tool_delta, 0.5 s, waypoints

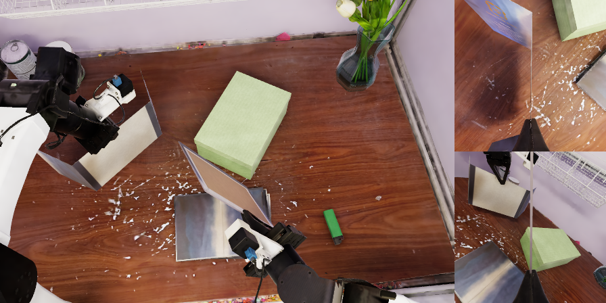R 23 644 182, -52 24 82, 69 -44 57, 2. L -253 683 369, 24 94 25, 73 0 -69, 1. Camera 874, -2 90 43, 100 2 0

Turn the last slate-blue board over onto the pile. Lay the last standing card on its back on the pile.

R440424514489482424498 L500500500500500500499
